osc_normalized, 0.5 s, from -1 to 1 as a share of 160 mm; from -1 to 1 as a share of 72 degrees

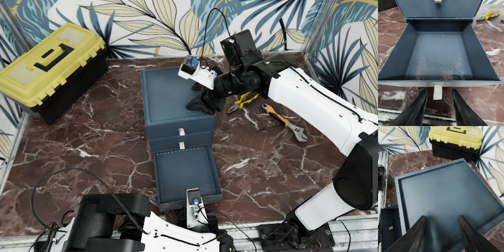R 327 -44 236, 27 70 -67, 95 -31 6, 63. L 81 -26 43, 81 8 -58, 10 -100 1, 43. Camera -121 1 777, 55 -4 -83, -7 -100 0

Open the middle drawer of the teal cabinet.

[0.002, 0.000, -0.001, 0.000, 0.000, 0.000, -0.41, 0.471, -0.055, 0.334, -0.059, -0.057, -0.018, 0.01]
